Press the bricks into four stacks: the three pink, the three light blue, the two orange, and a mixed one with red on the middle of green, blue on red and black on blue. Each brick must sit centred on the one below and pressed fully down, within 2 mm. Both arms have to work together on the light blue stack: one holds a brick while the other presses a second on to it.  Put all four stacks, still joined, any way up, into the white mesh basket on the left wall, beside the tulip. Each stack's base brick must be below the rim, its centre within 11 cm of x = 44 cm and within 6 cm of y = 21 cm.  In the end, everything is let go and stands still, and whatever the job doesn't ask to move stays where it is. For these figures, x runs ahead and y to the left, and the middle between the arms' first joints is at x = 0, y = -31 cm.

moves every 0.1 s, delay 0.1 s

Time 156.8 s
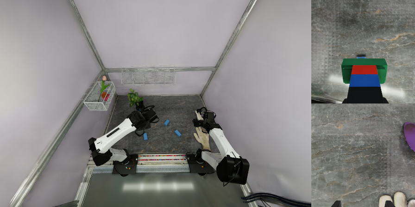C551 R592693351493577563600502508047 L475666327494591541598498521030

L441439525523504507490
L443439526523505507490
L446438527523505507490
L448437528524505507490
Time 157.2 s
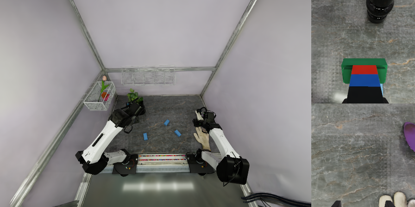C551 R592693351493577563600502508047 L456652334489583555598498522030

L450435527525507506490
L454434527525508505490
L456432527526510505490
L460429529527511506490
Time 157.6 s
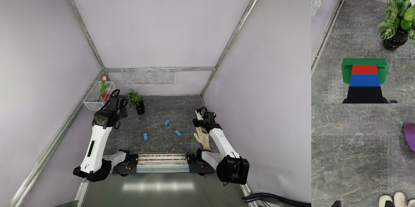C551 R592693351493577563600502508047 L436639341483573567597499526030

L462429529527512506490
L464428530526513507490
L472434528522513507490
L479439524519512507490
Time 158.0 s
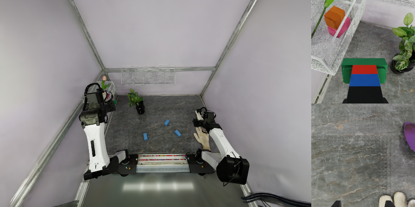C551 R592693351493577563600502508047 L419626348481561577596497526030

L493452515515511506490
L502462507513509506490
L506470501511507506490
L505472499510505505490
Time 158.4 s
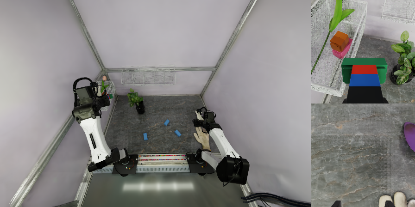C551 R592693351493577563600502508047 L414619354486556581598496520030

L503472499510504505490
L502472499510503505490
L501477499509502505490
L501484500507501503490
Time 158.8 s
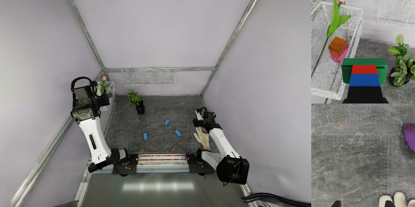C551 R592693351493577563600502508047 L415615354488552585599497516030

L500489499505500502490
L499494499
L499498500
hold
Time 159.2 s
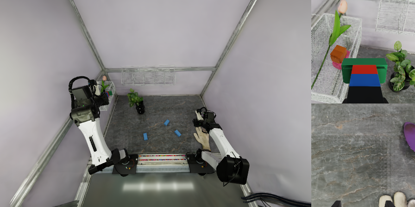C551 R592693351493577563600502508047 L416612353487548587599498516030

L500502501
L500503500
L500503500
L500503500
L500503500
L500503500
L500503500
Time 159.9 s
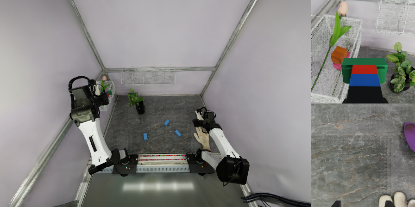C551 R592693351493577563600502508047 L415612353487547587599499516030

hold
hold
hold
hold
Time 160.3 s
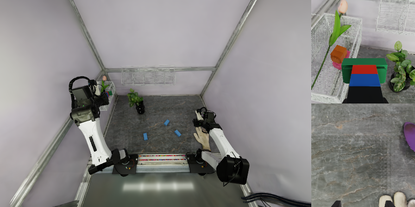C551 R592693351493577563600502508047 L415612353487548587599498516030

L487501500499500500490
L475502501499501500490
L463504502
L462505506500506500490
L467503507500509500490
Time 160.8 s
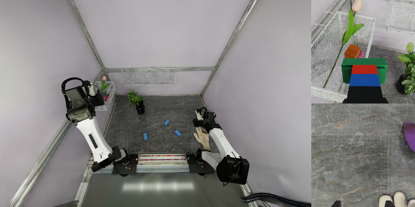C551 R592693351493577563600502508047 L403614353482549585598498522030

L472506512501510501490
L476511516502511502490
L485512515502510501490
L491518518496508500490
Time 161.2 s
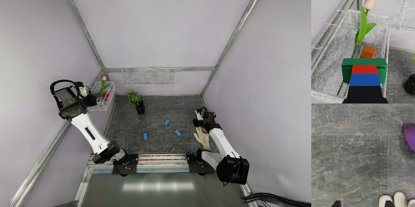C551 R592693351493577563600502508047 L393618355486550586598497518030

L497520521491506499490
L499521520489505499490
L501520515487503499490
L501518508488501499490
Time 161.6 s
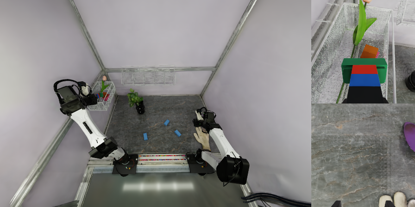C551 R592693351493577563600502508047 L391623361490555583599497513030

L502516505489500499490
L502515503490500498490
L501513502491500498490
L501512503492501498490
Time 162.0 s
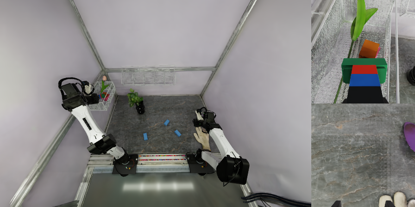C551 R592693351493577563600502508047 L391626363491562578599498514030

L501513503493501498490
L502514503494501499490
L502512503495501499490
L502510502496501499490
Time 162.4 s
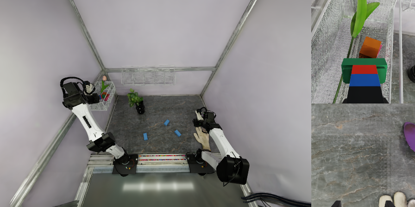C551 R592693351493577563600502508047 L391628364491565575599498514030

L501509502496501499490
L501509501497501498490
L501509501497502498490
L501509502497502498490
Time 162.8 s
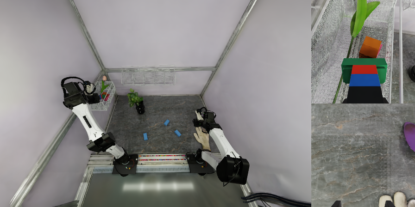C551 R592693351493577563600502508047 L391629365490566575599499514030

L501508502497502498490
L501508501497501498490
L502506501
L503501500
L503499500
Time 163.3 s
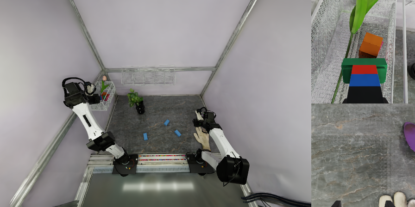C551 R592693351493577563600502508047 L391631365491568573599498514030

L502498500
L501498500
L500497500
L500497500
L500497500
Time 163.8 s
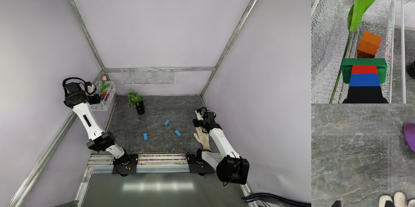C551 R592693351493577563600502508047 L392631365492568572599497513030

hold
hold
hold
L499501501497500500490
L498503501494501499490
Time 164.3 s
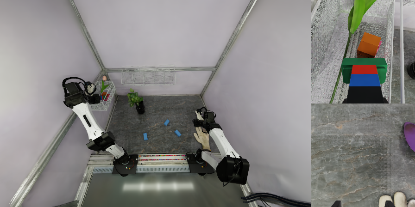C551 R592693351493577563600502508047 L392631365492568573599498513030

L498505501492500499490
L498510498490500498490
L500511496491499498490
L500509494493499499490
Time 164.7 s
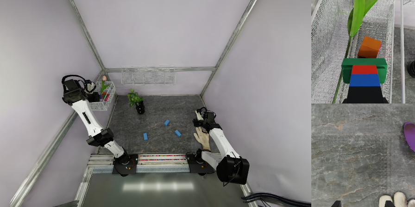C551 R592693351493577563600502508047 L391630367493571570599498512030

L501508494495499499490
L500506495496499500490
L499504497
L499503498
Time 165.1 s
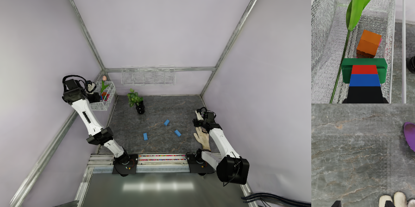C551 R592693351493577563600502508047 L392631366494574567599497512030

L499502499
hold
hold
hold
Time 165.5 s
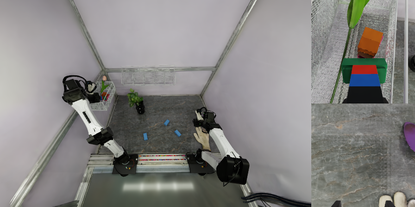C551 R592693351493577563600502508047 L391632365493575566599498513030

hold
L500501501500500499514
L500501501500500499513
L500501501500500499510
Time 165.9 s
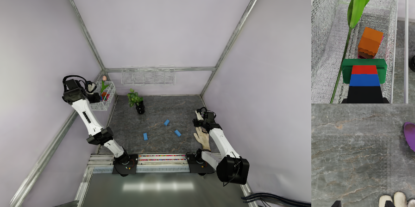C551 R592693351493577563600502508047 L391632365493575566599498513043

hold
hold
hold
L500493496506500500500
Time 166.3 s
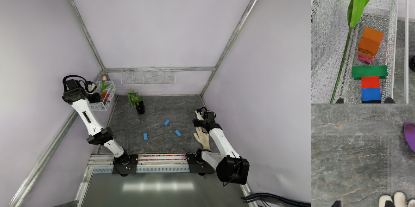C551 R592693351493577563600502508047 L391632365493575566599498513043

L501485492513500501500
L504476487519501503500
L504464483523500505500
L515462481518499504500
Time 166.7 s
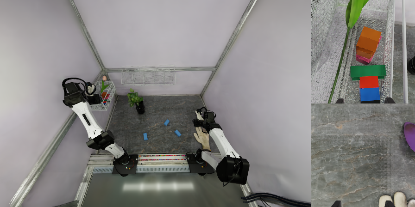C551 R592693351493577563600502508047 L392632363494570572599496512043

L525462484514500504500
L531466485509500502500
L538484487504501500500
L541498489501501499500
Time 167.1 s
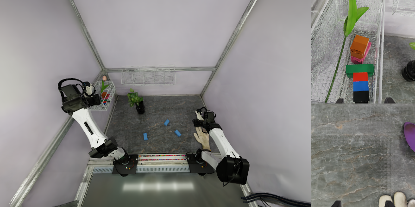C551 R592693351493577563600502508047 L398623358492560579599499511043

L542510489499501499500
L528507491
L523507495500499501500
L523509498499500502500
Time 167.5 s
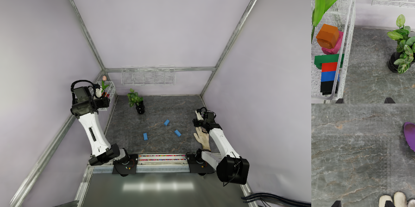C551 R592693351493577563600502508047 L413627356498563577600497505043

L530516499497502501500
L522511498
L520511498500499501500
L521512499500500502500
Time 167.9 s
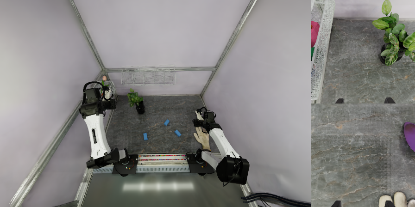C551 R592693351493577563600502508047 L423634356504568573600497498043

L528516500499502502500
L520510501
L519511501500500501500
L521512501500500501500
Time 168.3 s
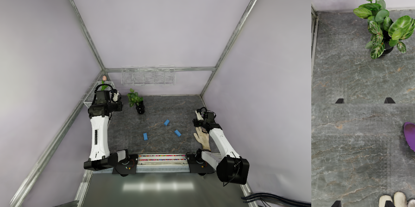C551 R592693351493577563600502508047 L434642356508572569600497491043

L527516501499501501500
L520511501500500501500
L518511502500499501500
L520512502500500501500
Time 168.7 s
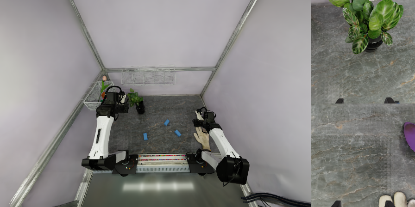C551 R592693351493577563600502508047 L443648356512576564599497485043

L527518503499502501500
L520513502
L519514504500500501512
L521515505499500501512
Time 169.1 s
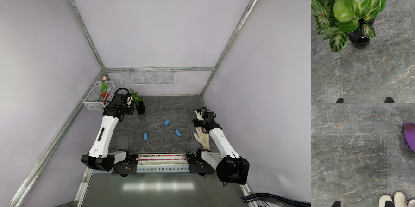C551 R592693351493577563600502508047 L452655355515578560598497479045

L528521506498502501507
L521518506
L520518506498500501500
L522517506498500501500
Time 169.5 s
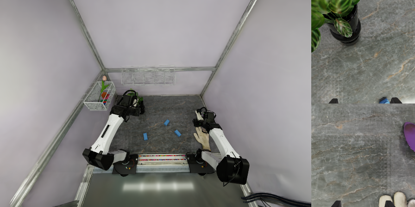C551 R592693351493577563600502508047 L461662356518582555596497473054

L529521506498502501500
L521519505498500501500
L521519506498500501500
L523518507499501502500
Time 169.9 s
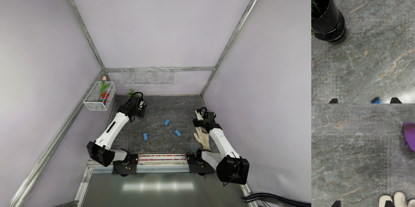C551 R592693351493577563600502508047 L471669356520585549594497467054

L530522506498503502500
L522519505
L521519506498501502500
L523519506498501502500
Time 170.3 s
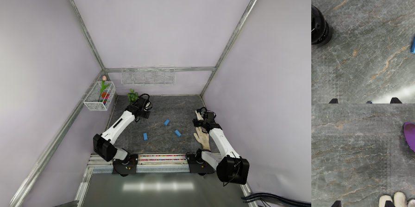C551 R592693351493577563600502508047 L480676356521587544592497462054

L530522506497502502500
L524516506
L523513507499501501500
L526511509500502500500
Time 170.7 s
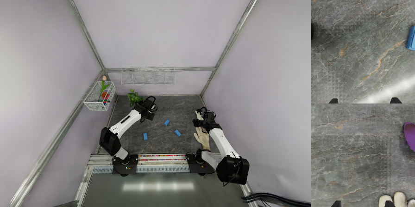C551 R592693351493577563600502508047 L489685356520591537590497457054

L532515510500503501500
L526511509500502501500
L527511509500502501500
L528510509500502500500
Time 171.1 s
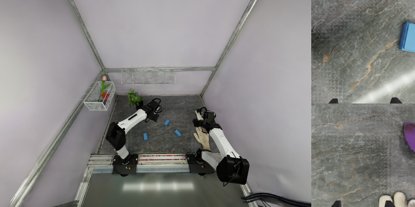C551 R592693351493577563600502508047 L498693356520593531587498451054

L534514510499504501500
L527512507
L527513507499503501500
L528513506498503501500
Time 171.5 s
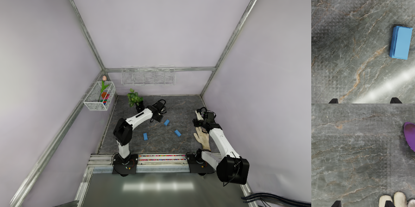C551 R592693351493577563600502508047 L507700358519594527584498446054

L535516507498504501500
L527514505498503501500
L524515502497503502500
L522512503497503502500
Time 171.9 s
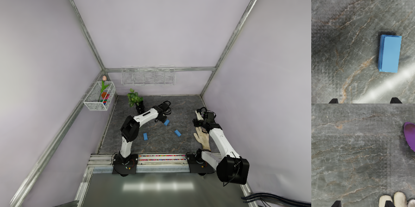C551 R592693351493577563600502508047 L517707359518596523581498442054

L524511504498503502500
L520512501497503502500
L513510498497503503500
L510507499497502502500
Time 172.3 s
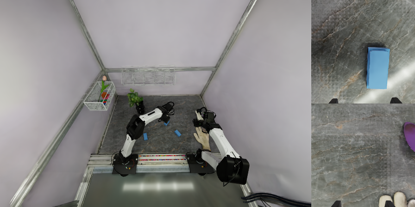C551 R592693351493577563600502508047 L524711360519596521579498439054

L508505500
L507504499
L506504499
L506504499499501502500
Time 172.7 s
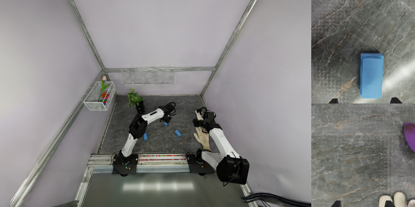C551 R592693351493577563600502508047 L527714360518596519578498438054

L506504500
L506504500
L503502499
hold
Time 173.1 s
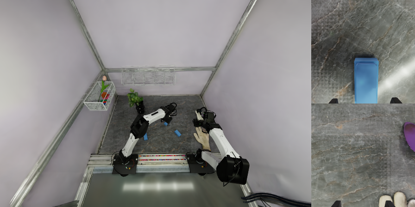C551 R592693351493577563600502508047 L529715361518596519578498437054

hold
L499498500
L499498500
hold
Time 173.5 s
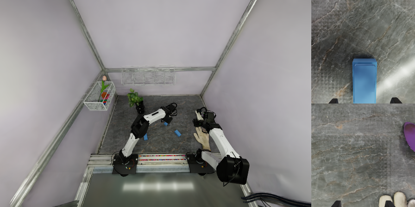C551 R592693351493577563600502508047 L530715360518597519577498437054

L498501499
L498502498
L499502499
hold
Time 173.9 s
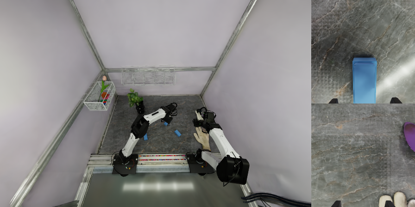C551 R592693351493577563600502508047 L530715360518597518577498437054

hold
L500510501
L501516502
L501518501
L500520501
L500519501
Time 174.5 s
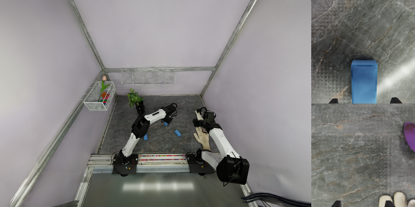C551 R592693351493577563600502508047 L530718360517597518577498437054

L501516502500500500500
L501515502
L500512502
L500510502
